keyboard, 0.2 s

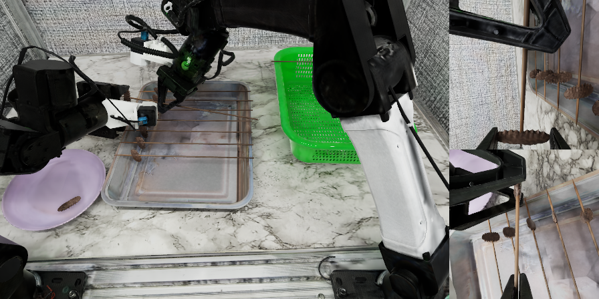R -135 372 452, -59 79 -14, 28 36 89, 2. L -219 366 471, 28 37 89, -6 93 -37, 45. Camera 500, -2 75 66, 100 2 0

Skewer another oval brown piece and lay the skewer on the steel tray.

R> r1 w1 x2 L> d5 s1 x1
